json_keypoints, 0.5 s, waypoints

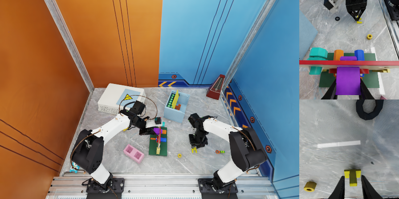R 208 -224 32, -16 0 -99, -5 -100 0, 30. L 261 37 143, -4 -70 -71, -100 7 -1, 34. Camera -127 61 900, 64 0 -77, 0 -100 0
{"right": {"points": [227.8, -224.7, 150.8, 209.7, -199.4, 32.2, 207.1, -248.9, 32.4]}, "left": {"points": [265.7, 120.7, 228.2, 234.1, 38.4, 142.5, 287.6, 34.8, 143.0]}}

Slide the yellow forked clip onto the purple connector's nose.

{"right": {"points": [224.4, -225.4, 143.1, 203.1, -213.9, 25.1, 202.0, -233.8, 25.1]}, "left": {"points": [265.7, 120.7, 228.3, 250.9, 37.3, 142.8, 270.9, 35.9, 143.0]}}
